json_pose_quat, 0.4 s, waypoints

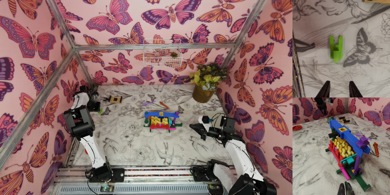R 225 -205 179, 47 84 -28, 87 -49 0, 0. L 421 449 73, 21 -3 -98, -5 -100 2, 31. Camera -120 61 885, 63 1 -78, -1 -100 -2
{"right": {"position": [0.225, -0.205, 0.179], "rotation": [0.303, -0.692, -0.403, -0.516], "gripper": 0.000}, "left": {"position": [0.421, 0.449, 0.073], "rotation": [0.013, 0.994, -0.023, 0.105], "gripper": 0.031}}

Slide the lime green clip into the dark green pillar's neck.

{"left": {"position": [0.435, 0.454, 0.069], "rotation": [0.002, 0.992, -0.024, 0.126], "gripper": 0.030}}
